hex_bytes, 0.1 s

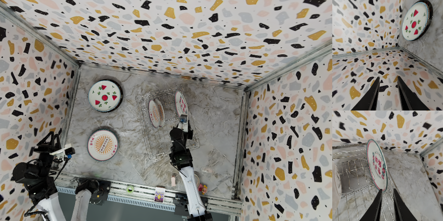R 105 921 53, 27 62 74, 96 -21 -18, 22. L -536 810 -18, 3 33 94, -2 94 -33, 36. Camera 1119, 0 99 12, 100 0 0

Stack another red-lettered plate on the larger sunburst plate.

800800800800800800C4A7FB8028017FC8037F59B1
